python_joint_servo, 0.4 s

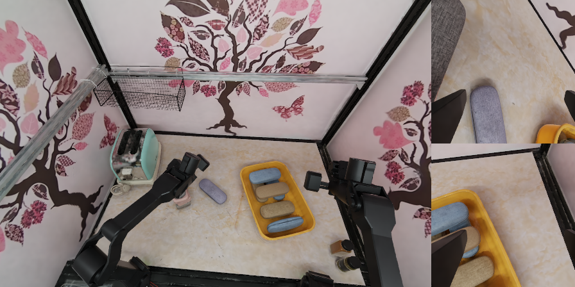R joints -9 67 75 -54 1 1, 314 -357 279, 69 -12 -71, -17 -98 0, 85. L joints -30 87 69 -31 -17 -71, 380 144 180, 69 -6 -73, 52 -65 55, 85. Camera -43 18 885, 64 4 -77, 6 -100 0
right.servo_j([-0.162, 1.166, 1.310, -0.936, 0.010, 0.010])
right.gripper.move(0.085)
left.servo_j([-0.518, 1.515, 1.204, -0.545, -0.288, -1.245])
left.gripper.move(0.085)

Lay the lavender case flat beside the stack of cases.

left.servo_j([-0.301, 1.376, 1.243, -0.705, -0.204, -0.847])
left.gripper.move(0.086)
